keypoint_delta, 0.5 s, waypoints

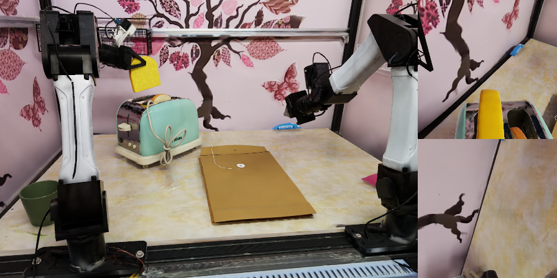R 273 251 958, -29 46 84, 31 87 -38, 0. L -223 83 961, 72 27 64, 67 -3 -74, 12. Camera 399, 0 34 94, 100 0 0

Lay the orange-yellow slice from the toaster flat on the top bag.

R500500500500500500500500500 L574491462504505488521481484
